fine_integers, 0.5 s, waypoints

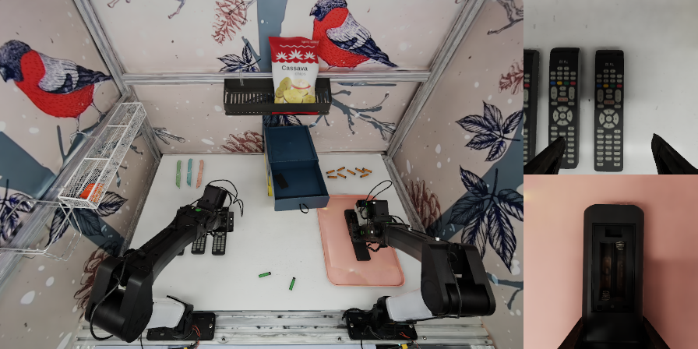R 306 -307 19, 43 2 -90, 3 -100 -1, 48. L 307 218 106, 46 1 -89, 0 -100 -1, 79. Camera -116 53 880, 64 1 -77, 0 -100 -1
30615,-30737,1934,-30460,-459,-6975,4793,30713,21791,10572,-30482,-13,-7340,7931

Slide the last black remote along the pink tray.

30712,-30715,1980,-30535,-397,-7174,6570,30677,21848,10531,-30392,-59,-7356,7974
